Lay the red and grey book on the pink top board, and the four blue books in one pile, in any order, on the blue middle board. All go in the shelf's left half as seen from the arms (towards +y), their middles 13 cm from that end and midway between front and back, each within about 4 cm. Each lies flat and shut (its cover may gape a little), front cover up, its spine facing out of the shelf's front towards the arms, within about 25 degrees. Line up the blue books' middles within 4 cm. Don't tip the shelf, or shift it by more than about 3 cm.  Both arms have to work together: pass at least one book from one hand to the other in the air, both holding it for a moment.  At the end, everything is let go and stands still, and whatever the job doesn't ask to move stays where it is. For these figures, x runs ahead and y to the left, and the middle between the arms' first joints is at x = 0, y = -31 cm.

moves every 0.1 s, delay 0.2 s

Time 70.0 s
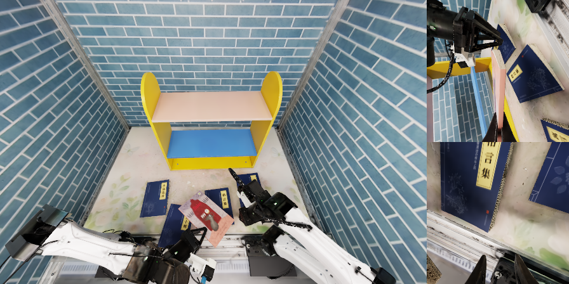C552 R536683288472596504591525533031 L495665274564542565472591469003

R502496497491500515500 L487463525503488501498
R500498495493497513500 L488470521502490500498
R498499494493496514500 L487471521503489501498
R497498495494495516500 L487472521503489503498
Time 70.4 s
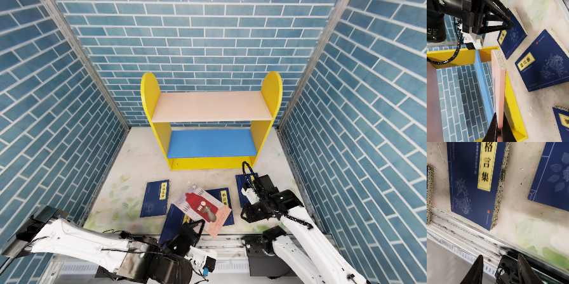C552 R538681289461592501589537526038 L494655279557541571474591468003

R499499496493497518500 L487465524503487502498
R497500494494496515500 L489473520503490502498
R496499493494496516508 L488475520503489503498
R496499493494496518508 L487476521503489504498
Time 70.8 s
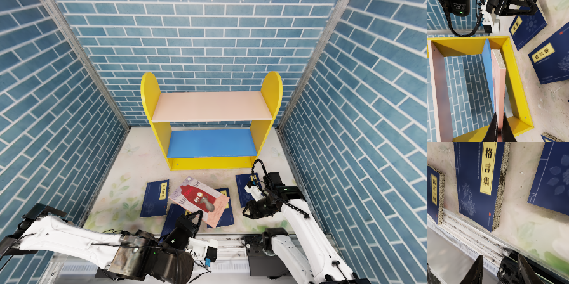C552 R540681291450587498584549522038 L492644284551538577480592467003

R498500495493499520500 L487467524503487503498
R495499493494497517500 L489475520503490502498
R494498493495497518500 L488476519503489503498
R494496493495498519500 L488477520503489505498
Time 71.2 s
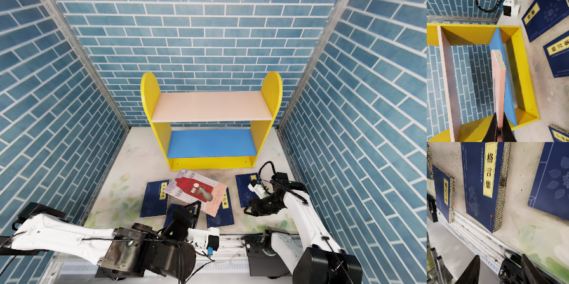C552 R542682293439579495578560518045 L490633289544536582484593467003

R496497495492500521500 L488468523503487504498
R494496493494499517500 L489475519503490503498
R494493495495500518506 L487475519503489503498
R495491496495501519506 L487476520503489505498
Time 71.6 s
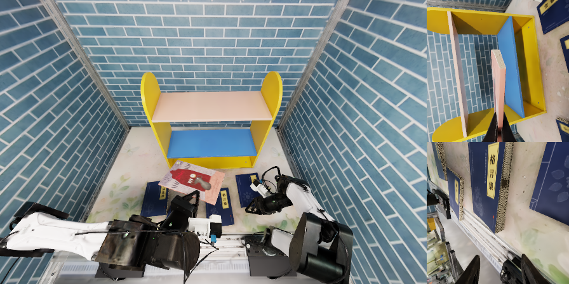C552 R543684294429570492568571515045 L489622294536534587489594467003

R496492497492502522500 L488468523503487504498
R494492495493501518500 L488476519503490504498
R493490496493501518500 L486477520503490504498
R494489496493501519500 L486477521503489506498
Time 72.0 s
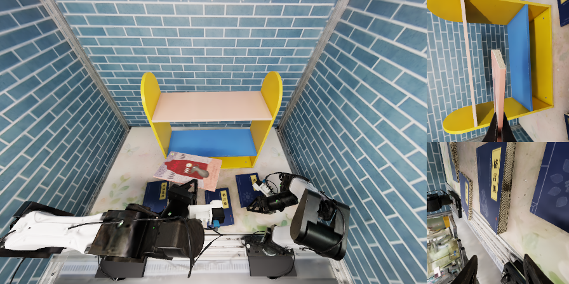C552 R545685296420559491558580512051 L488611299529532590494595468003

R496489497491503522500 L488470526503487505498
R494489495491502519500 L490478520503490504498
R485491493493501514500 L488483524503491505498
R477494491494501511500 L488484529502491506498
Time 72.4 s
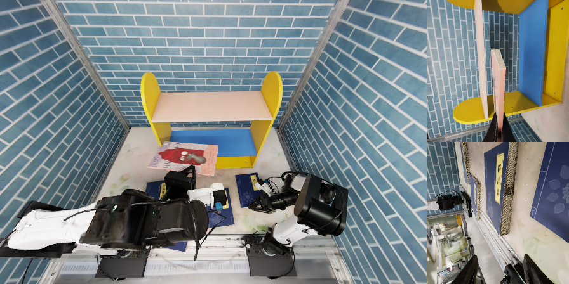C552 R547686298413548491548587509051 L486601305520530593499595469003

R472498489493501509500 L490477536502491506498
R476499488493502508500 L493484527502493506498
R483497491493503507500 L495491528501496507498
R489495493493503506500 L497495533500497508498
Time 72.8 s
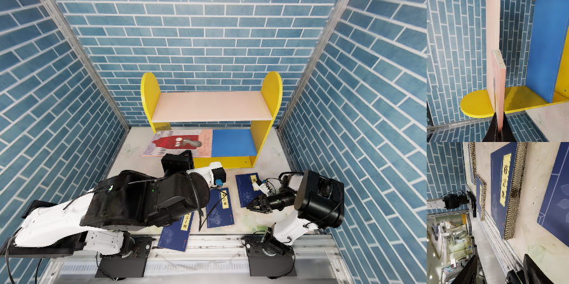C552 R543687298411544490543590510051 L483592313511528595504596472003

R490493492492503506500 L498492543500497506498
R490493490491502506500 L502494534499499503498
R490493489491502506500 L507498533499503502498
R491493490492501505500 L509501536499504502498
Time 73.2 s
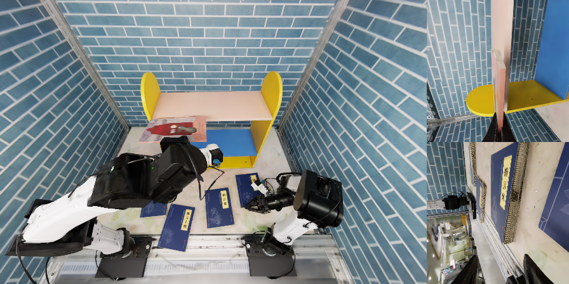C552 R542688298410543492542590510051 L479588324502527596502596473003

R494494492493501504500 L510502544499504502498
R496495495495500503500 L510505536498504502498
R498497496497500502500 L514507536498506502498
R499498497 L514504538498507501498
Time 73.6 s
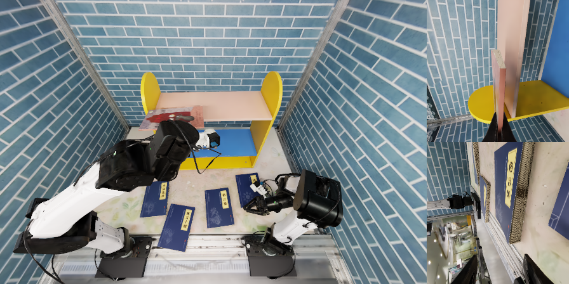C552 R540686297409539491539592505051 L477587335500526596502596474003

R500499498 L511500545499506499498
L508498537500505499498
L510499536501506499498
L511499538501507499498
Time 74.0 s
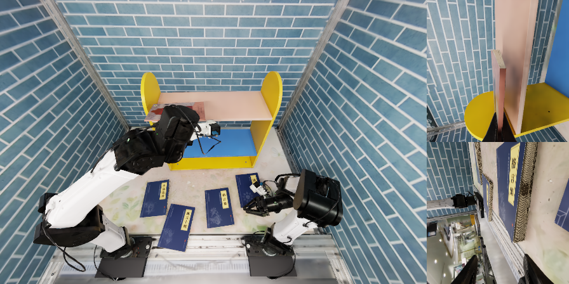C552 R539686296408538490538593502051 L477589347499529596500596471003

L511497543501506498498
L509497538501505498498
L510498532501506498498
L510498526501506498498
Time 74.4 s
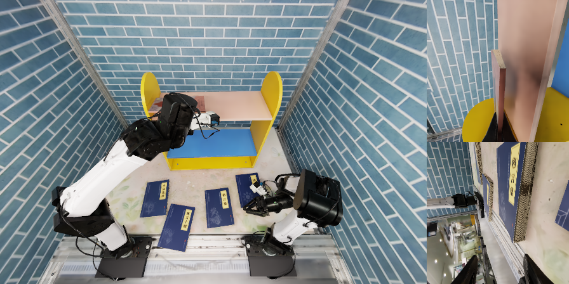C552 R539686296408537490537593502051 L477589358499529596500596471003

L509495525501506498498
L506495525501505498498
L506497521501505499498
L506501517500505500498
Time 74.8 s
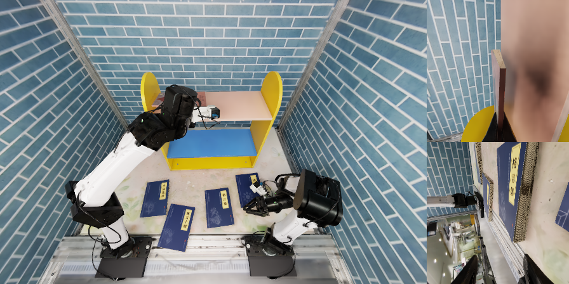C552 R539686296408537490537593503051 L478589366500529596500596471003

L506502514500505500498
L506502514500504500498
L505501514500504500498
L505501515500504499498
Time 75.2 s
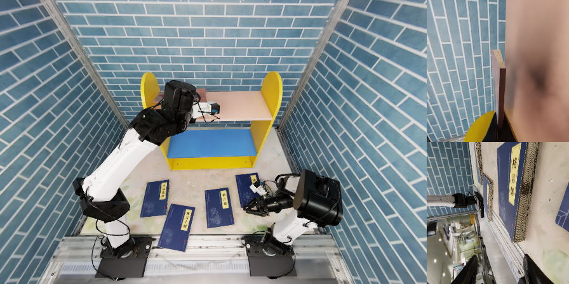C552 R539686296408537490537593503051 L478589370501528596500596472003

L504502512499504500498
L504503509499504500498
L505503506499504501498
L505504505499504501498
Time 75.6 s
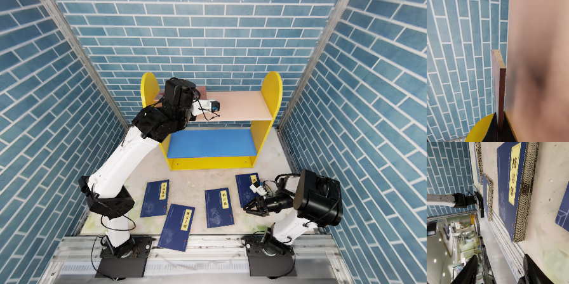C552 R539686296408538490537593503051 L478588373502528596501596472003

L504503505499504501498
L505503505499504500498
L504502505500503500498
L503502504
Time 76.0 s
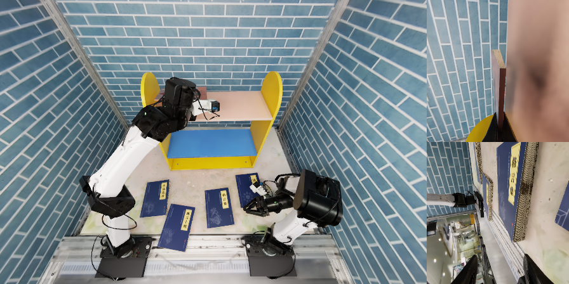C552 R539686296408538490538593503051 L478588373503529596500596471003

L502500502
hold
hold
hold
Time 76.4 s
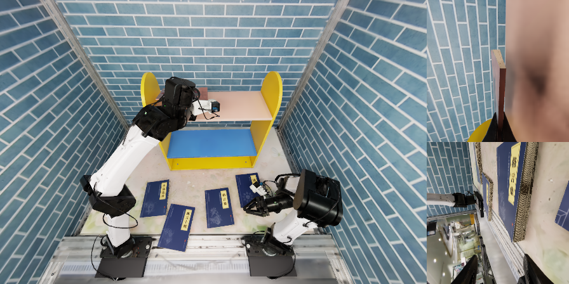C552 R539686296408538490538593503051 L479589374505529596499596471003

hold
hold
L498498499
L498498499
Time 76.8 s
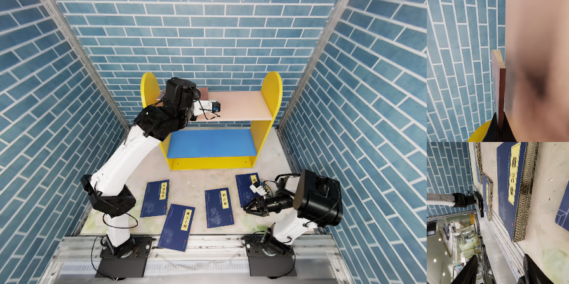C552 R539686296408538490538593503051 L479590374505529596499596471003

L498498499
L497496498
L497496498
L497506499496500499498
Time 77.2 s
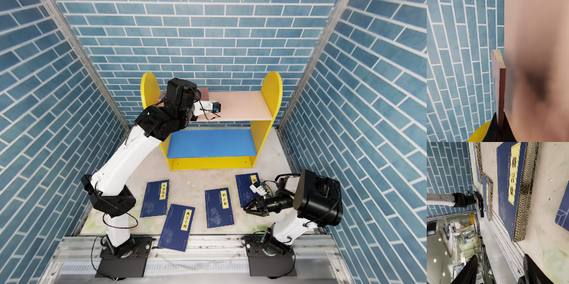C552 R539686296408538490538593503051 L480590375505529596499596471003

L497517500492500499498
L498519500493500499514
L500519499494500499508
L502519499495500500516
L502513498497501499508
L500505496500501497517
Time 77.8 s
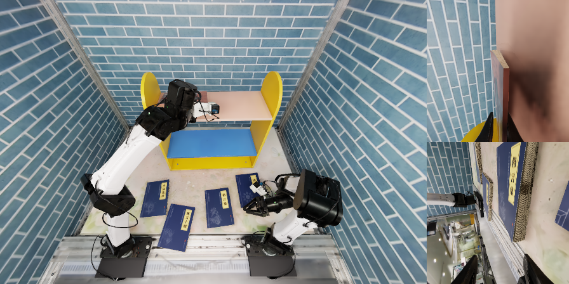C552 R539686296408538490538593503051 L479595376504534594499594466014

L500502496501501496511
L492497495501500496506
L486499496
L478498494
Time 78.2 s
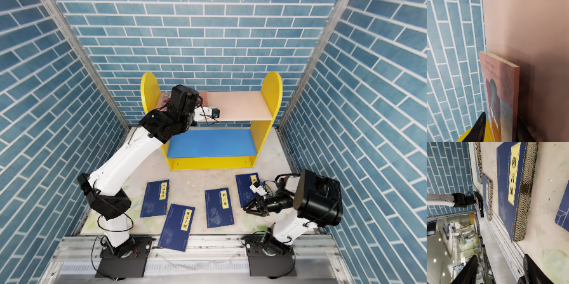C552 R539686296408538490538593503051 L478599375504535593498594465031

L472499490498501498500
L470499484496501499500
L471499480495502499500
L472499478494502499500
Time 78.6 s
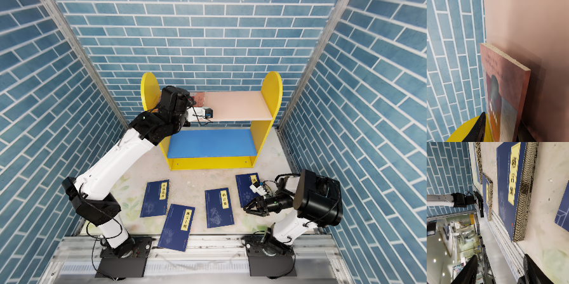C552 R539686296408538490538593503051 L471599374503536593500593464031

L470504476492502500500
L477504471493502501500
L486504465494502501500
L494505461494502501500
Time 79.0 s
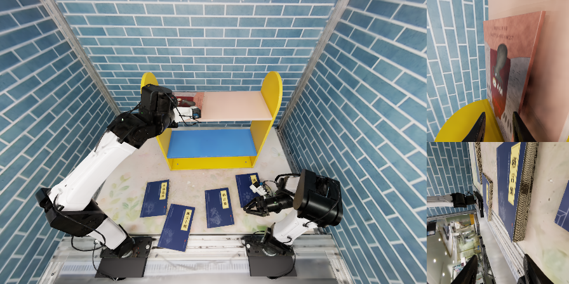C552 R539686296408538490538593503051 L461595368504537593502593463031

L498505460494502501500
L503522465492502503495
L505539471491503504495
L508552475489503506500
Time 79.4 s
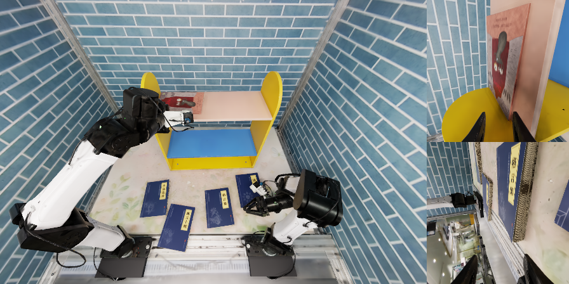C552 R539686296408538490538593503051 L458592358507537593503593463030

L508541484491502504500
L511534485494503502495
L510533483495503501495
L512540477494504501500
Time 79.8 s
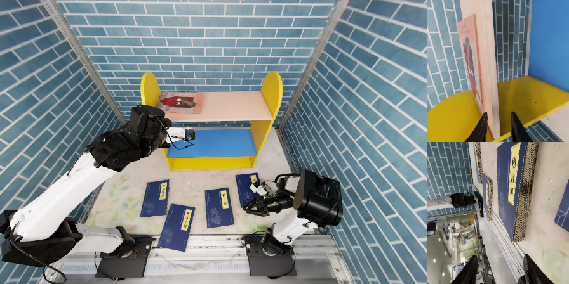C552 R539686296408538490538593503051 L460604351508545589496589455026

L510528483495503500500
L510528484496503500495
L510532484495503500495
L513541478494504501500
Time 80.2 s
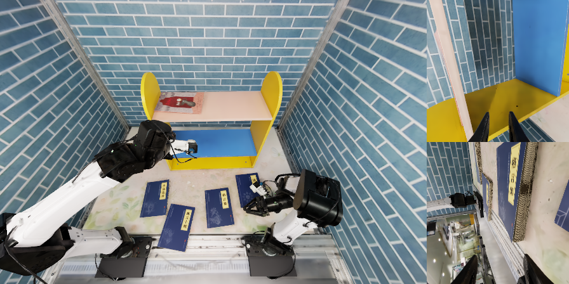C552 R539686296408538490538593503051 L462614345511549586493587451021

L510531483495503501500
L511531483495503501495
L510532483495503501495
L511540478494504501500
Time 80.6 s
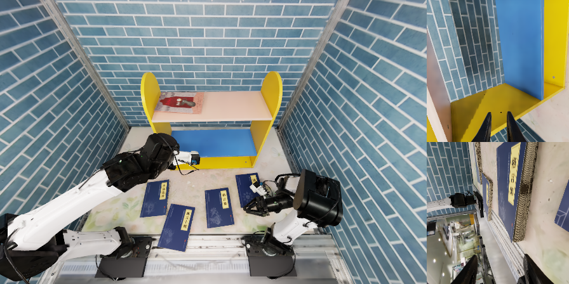C552 R539686296408538490538593503051 L465625340514553583489585448017

L508532483495503501500
L509532483494503501500
L511533481494504501500
L513541476493505501500
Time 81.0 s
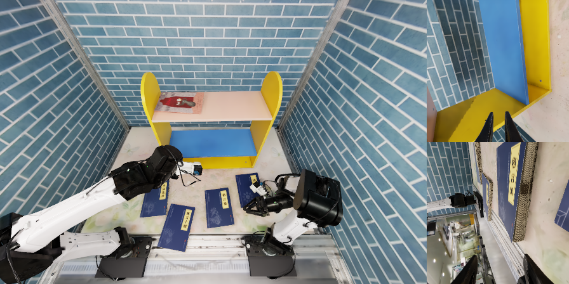C552 R539686296408538490538593503051 L467634335516557581485582445013

L509534481494504502500
L509534481494503501495
L510534481494504501495
L512543476493505502500
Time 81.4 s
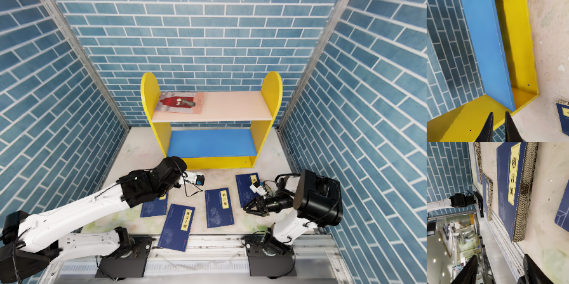C552 R539686296408538490538593503051 L470644330518561577482579442012

L509535481493504502500
L509534481493504502500
L511536480493504501500
L512547475492505503500
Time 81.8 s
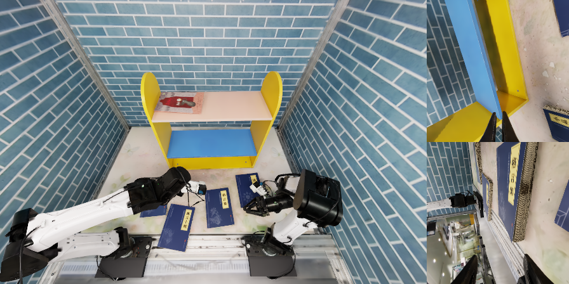C552 R539686296408538490538593503051 L473653325521564574478577440007

L508540479492504504500
L509541480492504504500
L510541479492504503500
L511550475491505504500
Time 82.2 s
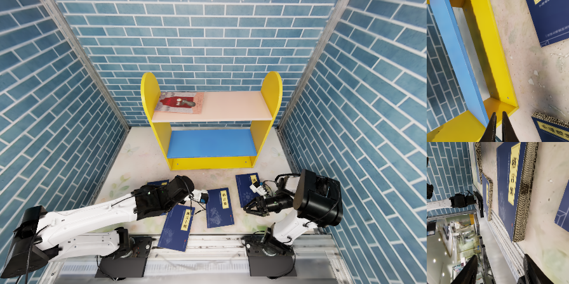C552 R539686296408538490538593503051 L476663320524567571475575438007

L507542479492504505500
L507541480492504504500
L508540478493504503500
L509546475492505504500
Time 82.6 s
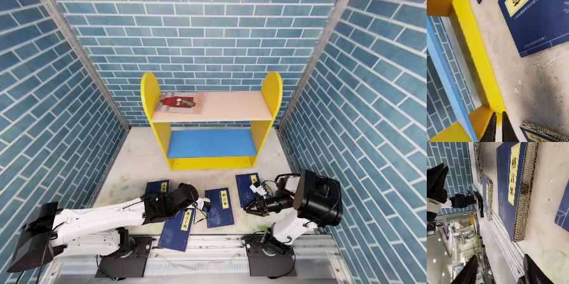C552 R539686296408538490538593503051 L479673315526570566471571436007

L505542478492504505500
L504536481493503504493
L503531483494503504493
L503531483494503504500
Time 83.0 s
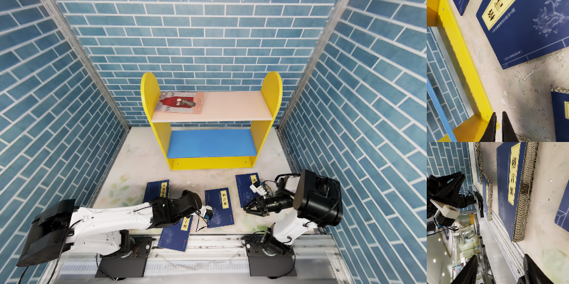C552 R539686296408538490538593503051 L482683310528573562467568434003

L500530484494503505500
L499527485494502505500
L498524486495502505500
L497524487495502505500
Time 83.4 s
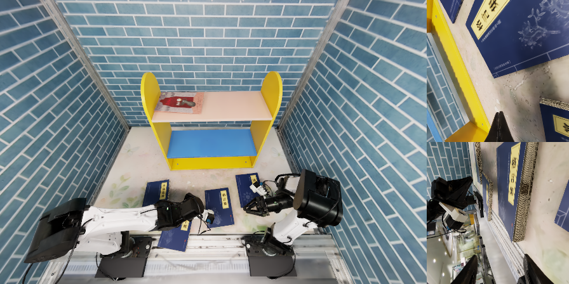C552 R539686296408538490538593503051 L484688308529575560466566433000

L495524487495501506500
L495524487495501506500
L495523487495502506500
L494521488495501506500
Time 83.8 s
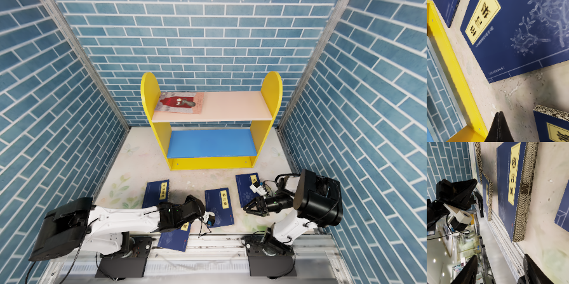C552 R539686296408538490538593503051 L485690306530575558466566433000

L493519489496501506500
L493517490496501506500
L492516491496501506500
L491516491496501507500
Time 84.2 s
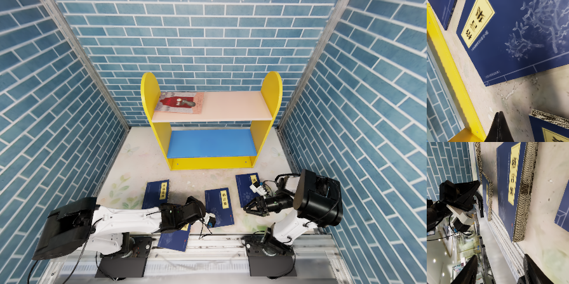C552 R539686296408538490538593503051 L486692305531576557465565433000

L491517491496501507500
L491515492497501507500
L491511494497500506500
L493506497498500504500
